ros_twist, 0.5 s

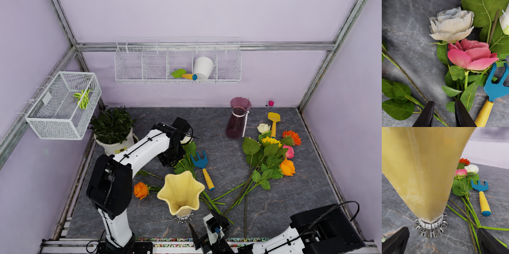R 91 27 103, 84 51 -19, 52 -86 0, 89. L 328 148 105, 20 5 -98, 55 -83 7, 23. Camera -139 64 889, 64 0 -77, 0 -100 0

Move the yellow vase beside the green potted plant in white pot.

right_twist: {linear: {x: -0.012, y: 0.033, z: -0.027}, angular: {x: 0.01, y: -0.09, z: -0.05}}
right_gripper: {position: 0.089}
left_twist: {linear: {x: 0.008, y: -0.031, z: -0.025}, angular: {x: 0.02, y: 0.05, z: 0.18}}
left_gripper: {position: 0.022}
